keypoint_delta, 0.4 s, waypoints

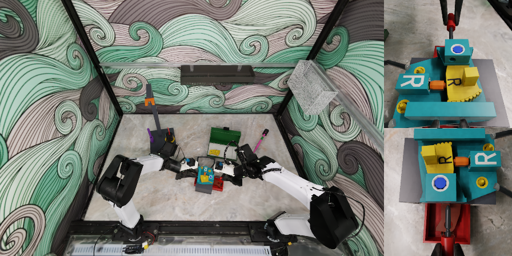R 153 787 341, -56 82 10, 17 0 98, 11. L 13 802 367, 87 48 -14, -17 1 -99, 20. Camera 879, 0 77 64, 100 0 0

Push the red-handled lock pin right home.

R491500501501500510497500489 L500500500501500504499500496
